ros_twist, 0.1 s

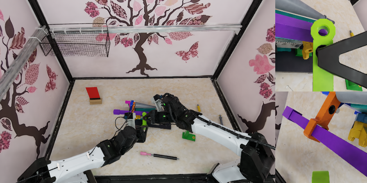R 276 12 189, 29 76 -58, 28 -65 -71, 12. L 232 27 170, 70 -58 -42, -27 -76 59, 27. Camera -126 64 894, 64 -1 -77, -3 -100 0

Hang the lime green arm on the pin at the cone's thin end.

right_twist: {linear: {x: 0.000, y: 0.000, z: 0.000}, angular: {x: 0.00, y: 0.00, z: 0.00}}
right_gripper: {position: 0.000}
left_twist: {linear: {x: 0.000, y: 0.000, z: 0.000}, angular: {x: 0.00, y: 0.00, z: 0.00}}
left_gripper: {position: 0.040}
